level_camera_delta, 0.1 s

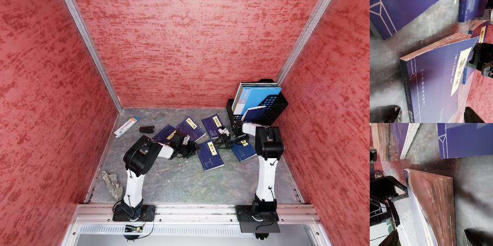R 217 849 503, -84 54 -10, 53 84 5, 59. L 88 849 464, 81 54 22, 53 -84 14, 58. Camera 883, 1 78 63, 100 -1 0

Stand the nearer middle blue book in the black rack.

R492509496500500497501 L501511497497499503501
